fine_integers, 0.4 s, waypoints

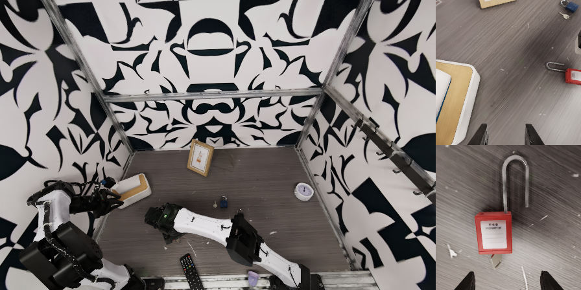R 193 169 65, 15 8 -98, 48 -88 0, 58. L 283 407 201, 44 -55 -71, -77 -64 1, 35. Camera -62 -17 877, 70 0 -72, -2 -100 -2
19286,16905,6500,-29954,-7643,-2625,5817,28278,40741,20143,23821,-11169,9696,3532

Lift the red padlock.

19626,18248,5955,-29714,-8160,-2926,5854,28278,40740,20143,23816,-11166,9704,3576
